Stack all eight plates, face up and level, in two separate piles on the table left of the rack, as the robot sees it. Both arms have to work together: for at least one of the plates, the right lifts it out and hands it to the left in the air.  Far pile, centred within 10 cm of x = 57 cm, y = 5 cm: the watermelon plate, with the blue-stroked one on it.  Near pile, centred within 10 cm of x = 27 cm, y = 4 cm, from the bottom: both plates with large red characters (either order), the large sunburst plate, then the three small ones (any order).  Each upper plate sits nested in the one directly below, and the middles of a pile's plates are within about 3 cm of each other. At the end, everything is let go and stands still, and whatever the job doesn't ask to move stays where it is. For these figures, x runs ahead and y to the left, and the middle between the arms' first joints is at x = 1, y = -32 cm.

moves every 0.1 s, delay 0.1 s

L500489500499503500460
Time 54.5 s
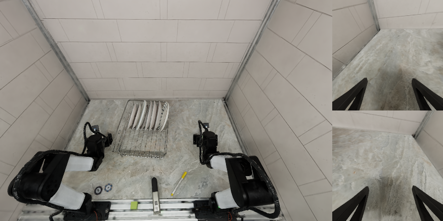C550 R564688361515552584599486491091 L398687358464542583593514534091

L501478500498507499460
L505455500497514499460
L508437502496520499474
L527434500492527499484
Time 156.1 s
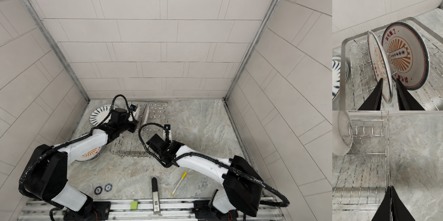C550 R505674339503573568600499497002 L457669373532563571589506455026

hold
hold
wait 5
L500501499500499499474
L500501499500499498474
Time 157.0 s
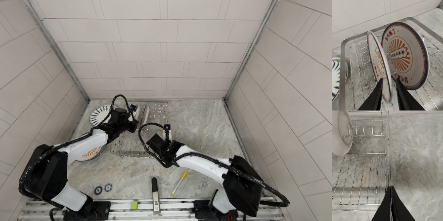C550 R505674339503573568600499497002 L457669373532563571589506454026

L499500499500499498490
L499500498500500497494
L497498499500500495494
L495495499499500492494
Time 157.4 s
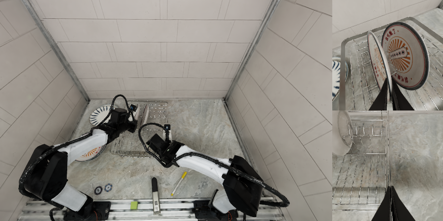C550 R505674339503573568600499497002 L457669373532563571589506455006

L493493498499500489494
L492492498500500487494
L496484497500500488494
L500475497500500490494
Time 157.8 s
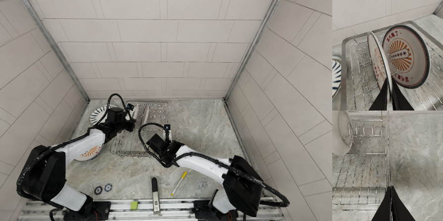C550 R505674339503573568600499497002 L455668374537561570589498455006

L505463497501499492494
L510451497501500493494
L514436496504500493495
L516422496507501494495
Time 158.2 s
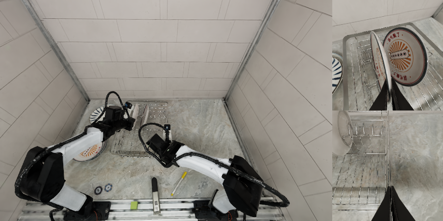C550 R505674339503573568600499497002 L454665373538564567590492457006

L515411485517503494495
L513404476526504494495
L508404465533506495495
L501409461536506498495
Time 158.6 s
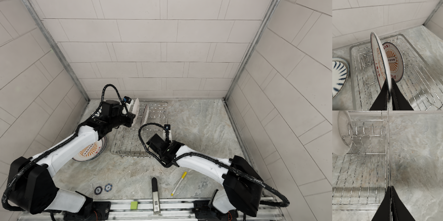C550 R505674339503573568600499497002 L458648368542558570588492454006

L479427467534507507495
L460440473532508515495
L441465481525509524495
L428487485517509531495
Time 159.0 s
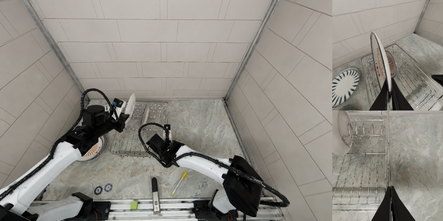C550 R505674339503573568600499497002 L451633357544543579585509447006

L430510482510511536495
L437526476505513539495
L446535466503515540495
L451537461503517540495
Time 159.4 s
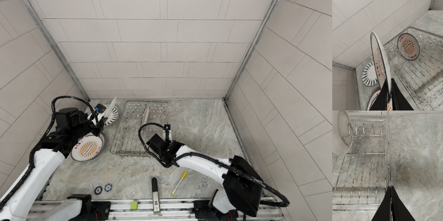C550 R505674339503573568600499497002 L424639353529554579576537447006

L455537458505517540495
L457537459505517539495
L458539461505517539495
L458539463505517540495
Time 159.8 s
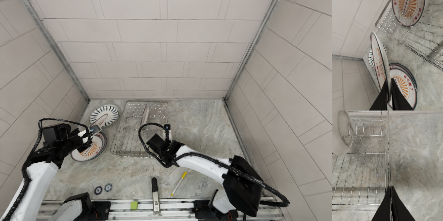C550 R505674339503573568600499497002 L405656339514566574554557438006

L459537467505517539495
L461534470505517538495
L470521482507516532495
L478510492509515527495
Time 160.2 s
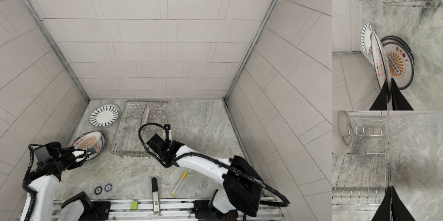C550 R505674339503573568600499497002 L392672325499572569532566431006

L490495503510514519495
L497486510511512513495
L501482512511509508495
L502484512510507505495
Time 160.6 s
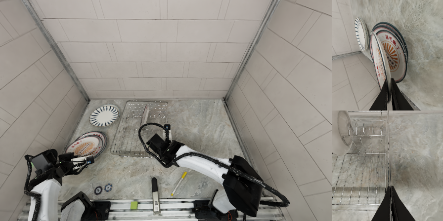C550 R505674339503573568600499497002 L385678320492572569512569429006

L503485510509506503495
L503487509508505502495
L502489508507504502495
L502492506505502501495
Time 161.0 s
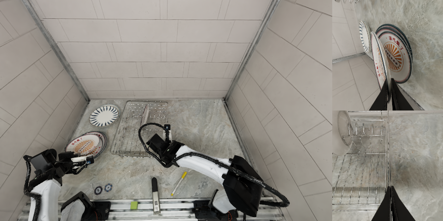C550 R505674339503573568600499497002 L386677322493569572508572431006

L501496503
hold
hold
L500502499
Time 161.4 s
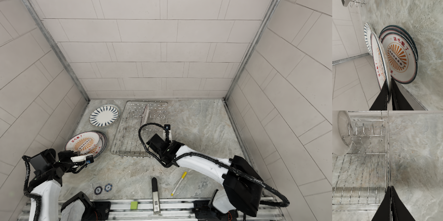C550 R505674339503573568600499497002 L386674323493565575505576435006

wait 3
L500511500502499499495
L500521500505499499495
L500529501507499499495
L498527503509499500495
